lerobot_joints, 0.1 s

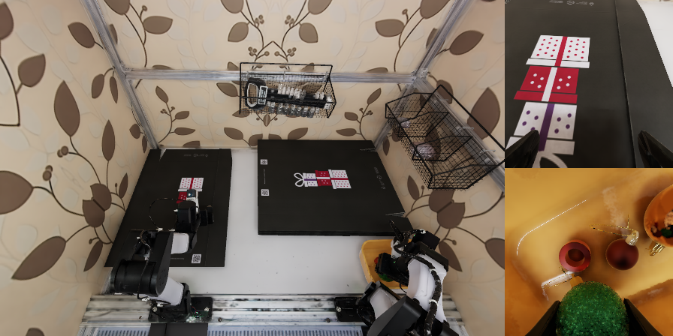R joints -43 51 28 -58 -2 -18, 105 -394 43, 14 -7 -99, -43 -90 0, 57. L joints -3 88 20 31 -4 -4, 355 295 45, 82 2 -58, 4 -100 2, 93. Camera -123 79 885, 64 -1 -77, -1 -100 1
{"right_j1.pos": -43.1, "right_j2.pos": 51.0, "right_j3.pos": 28.0, "right_j4.pos": -58.4, "right_j5.pos": -1.9, "right_j6.pos": -17.7, "right_grip.pos": 61, "left_j1.pos": -3.3, "left_j2.pos": 87.5, "left_j3.pos": 20.2, "left_j4.pos": 31.3, "left_j5.pos": -3.8, "left_j6.pos": -4.1, "left_grip.pos": 100}

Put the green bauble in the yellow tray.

{"right_j1.pos": -43.3, "right_j2.pos": 50.9, "right_j3.pos": 27.7, "right_j4.pos": -58.3, "right_j5.pos": -1.9, "right_j6.pos": -18.0, "right_grip.pos": 77, "left_j1.pos": -3.3, "left_j2.pos": 87.5, "left_j3.pos": 20.2, "left_j4.pos": 31.3, "left_j5.pos": -3.8, "left_j6.pos": -4.1, "left_grip.pos": 100}
